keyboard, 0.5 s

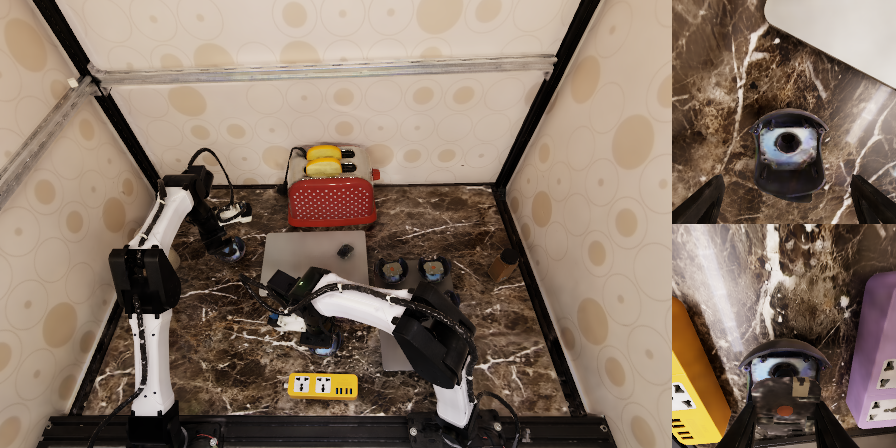R -62 837 309, 2 100 3, 15 -3 99, 41. L -347 825 583, 16 99 6, 43 -1 -90, 92. Camera 903, -3 79 61, 100 3 0

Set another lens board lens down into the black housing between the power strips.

R> f12 x11
